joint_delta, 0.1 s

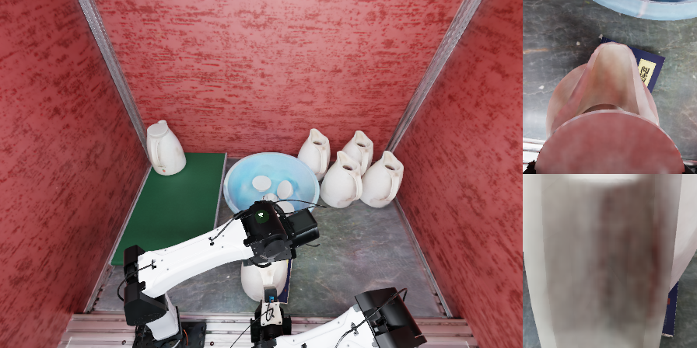R joints 104 111 76 -71 54 108, 60 24 112, 83 4 -56, 6 -100 1, 23. L joints -69 95 104 -90 -18 -77, 157 28 250, 35 -2 -94, 13 -99 8, 77. Camera -125 66 867, 67 -3 -74, -2 -100 3

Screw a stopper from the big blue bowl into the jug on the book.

R500500500500500500477 L507522495496501508460
